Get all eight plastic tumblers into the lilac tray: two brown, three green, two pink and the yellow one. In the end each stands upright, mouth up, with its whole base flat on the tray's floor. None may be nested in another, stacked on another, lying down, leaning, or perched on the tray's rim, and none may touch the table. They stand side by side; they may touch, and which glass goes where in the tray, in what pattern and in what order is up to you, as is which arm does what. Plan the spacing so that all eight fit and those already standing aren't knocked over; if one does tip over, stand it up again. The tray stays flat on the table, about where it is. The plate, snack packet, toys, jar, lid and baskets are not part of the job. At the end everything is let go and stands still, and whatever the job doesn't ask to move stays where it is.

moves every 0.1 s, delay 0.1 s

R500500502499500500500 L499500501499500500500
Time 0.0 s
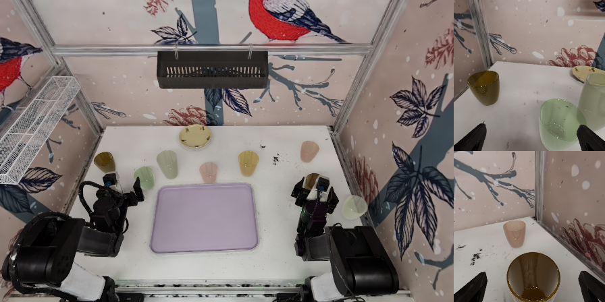C550 R578687372538511592592501462092 L406690377486515598599498514091

R501500503498499501500 L498500502498499500500
R502500508496498502500 L495500504496498499500
R502497513494496503500 L492497507495497499500
R503496520491495504500 L487495512492495498500
R502500523487493505500 L483497514489494498500
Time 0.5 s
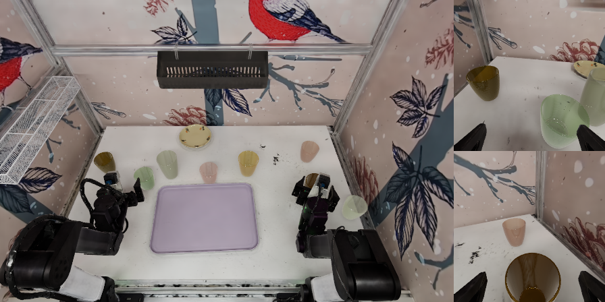C550 R580686375536516592593501463092 L405691378485521597599498515091

R502506528482490506500 L479502515484492497500
R502511529477489508500 L476508515480491496500
R501513530475487508500 L475511514477491495500
R500516530473487508500 L474512513476490494500
R499522528471486507500 L475514511475490494500
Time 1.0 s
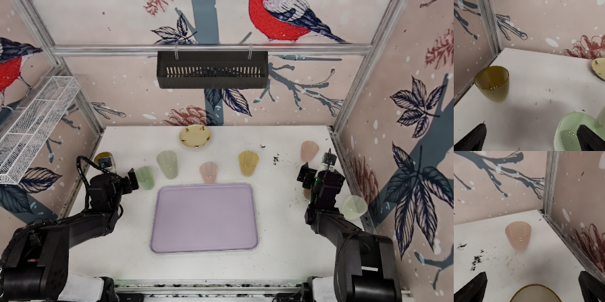C550 R583681389526534590596501472092 L397689386478539589597498525091

R499527526469486507500 L475518510474490493500
R498525524469486506500 L475522508473490493500
R499523523470486505500 L475522507473490492500
R499523521470486504500 L476519506474491492500
R499524519470486504500 L476517506474491491500
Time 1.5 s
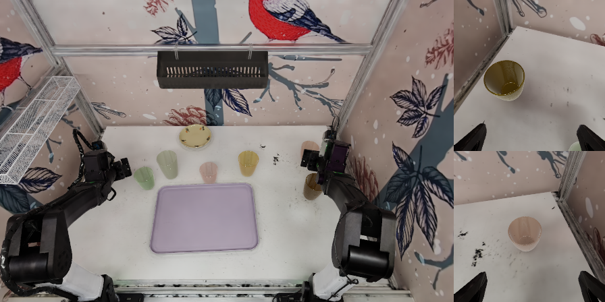C550 R586684403511561578599500486092 L388691394473563573593499536091

R499525516471487503500 L478516505475491491500
R498525512473488503500 L481515503477492490500
R497524505477490502500 L487515498481493491500
R497523500479491502500 L489515495483494492500
R497521498482492502500 L491513495485495493500
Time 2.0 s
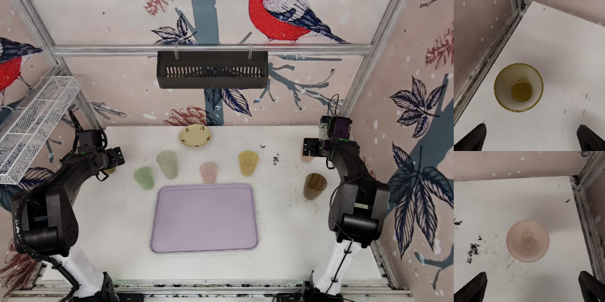C550 R587689413502579561600499497092 L380693399473579555590500544091

R498518499485493502500 L492510498488496494500
R499516497488495501500 L493507497491496495500
R498515497489496501500 L494507497492497496500
R499514498490496501500 L494506499493497496500
R499513500491496501500 L493505501493497496500
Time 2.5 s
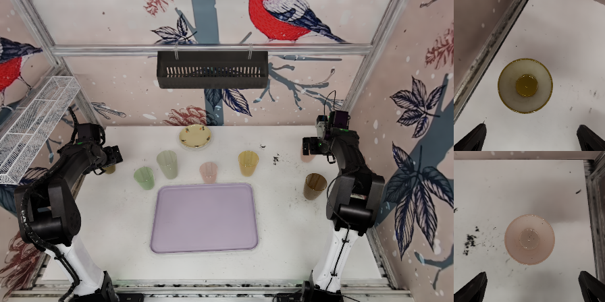C550 R587692415499585552600500502092 L378695399475585546588500547091

R498514499493497501500 L493505501495497497500
R498514498494498501500 L493504500496498498500
R498512497495498501500 L494505499497498498500
R498509498497498501500 L495504499498499498500
R498507499497498501500 L496503500
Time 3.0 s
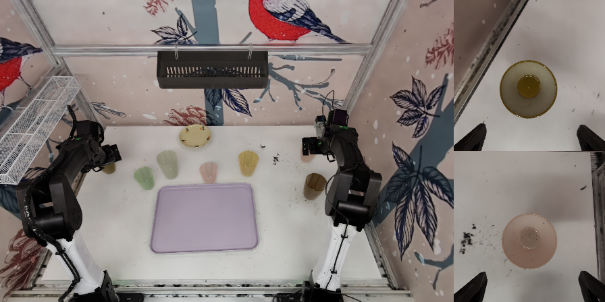C550 R587695415498588548600500504092 L377695400476587542587500549091

R498506499497498501500 L497502500
R498506499498499501500 L497502500
R498506499 L497502500
R498506498 L497502500
R498505498 L498502500
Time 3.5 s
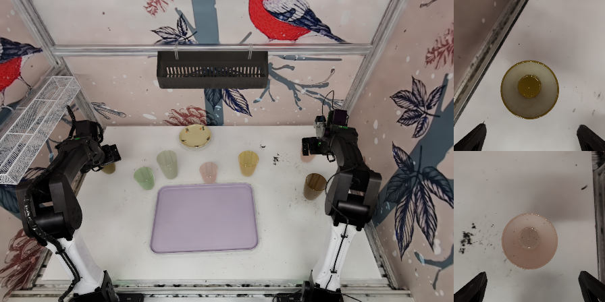C550 R587695415498588548600500504092 L376696400477588542587500549091

R499504499
R499502499
hold
hold
hold
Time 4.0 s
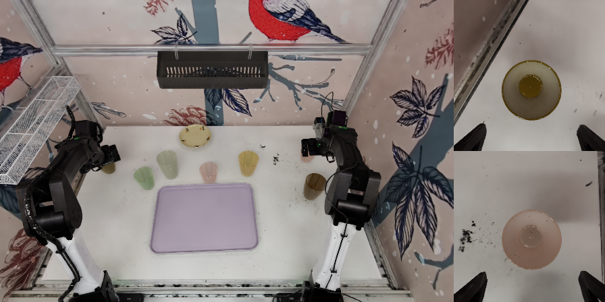C550 R587696415497589546600501505092 L376696400477588541587500549091

R500505504 L498505503
R500510507 L496511506
R500517512 L494517511
R500521517 L492521515
R501519521 L490518519
R501514524 L490514521503500502500
R500508523503500499500 L490508521504501502500
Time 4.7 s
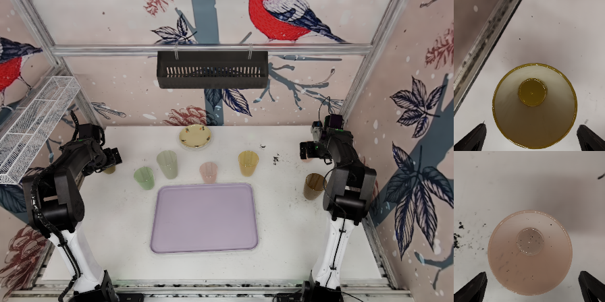C550 R587705418496590544600502505092 L374705402478590538587500550091

R498504522503500499500 L491505520504501502500
R497502517 L492503516503501502500
R495502513 L493502513503501502500
R495502508 L495501509
R495502507 L497501507
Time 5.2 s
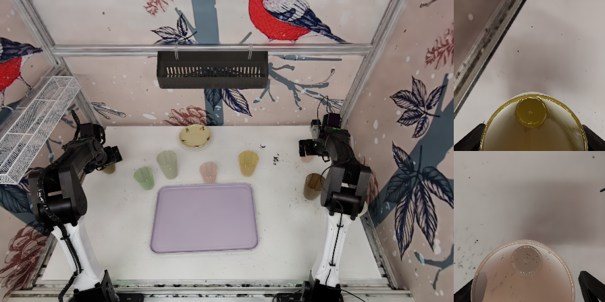C550 R588708424497589546600501505092 L371708408477589539586500551091

R496501505501501500490 L497499507502502501490
R496500504501501500490 L498499506502502501490
R496500503501501500492 L498498505502501501495
R496500503 L498499504
R496500503 L499499504
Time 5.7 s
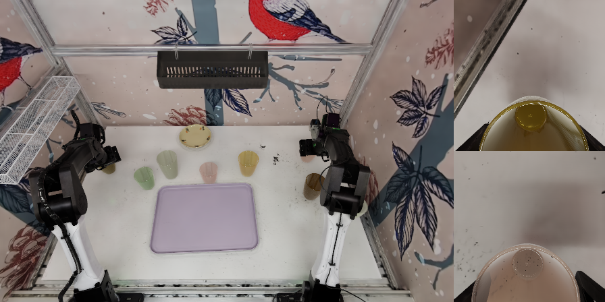C550 R588708425496589546600501506084 L371708408477589540586500551082

R497500503 L499499504
R498500502500501500461 L499499503501501502462
R500500501500501499461 L499499503501501501463
R502501501500500499474 L499500502500501501475
R502501500500500499474 L500500501500501501474
